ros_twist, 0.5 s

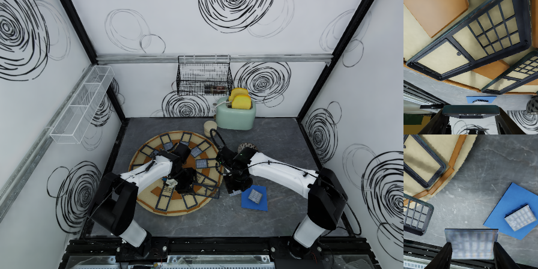R 213 -74 114, 2 1 -100, 30 -96 -1, 51. L 228 103 89, -8 -46 -88, 99 -17 0, 53. Camera -123 66 885, 64 0 -77, 0 -100 0

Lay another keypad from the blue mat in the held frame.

right_twist: {linear: {x: -0.003, y: 0.074, z: 0.010}, angular: {x: -0.01, y: 0.01, z: -0.65}}
right_gripper: {position: 0.046}
left_twist: {linear: {x: 0.000, y: 0.000, z: 0.000}, angular: {x: 0.00, y: 0.00, z: 0.00}}
left_gripper: {position: 0.043}
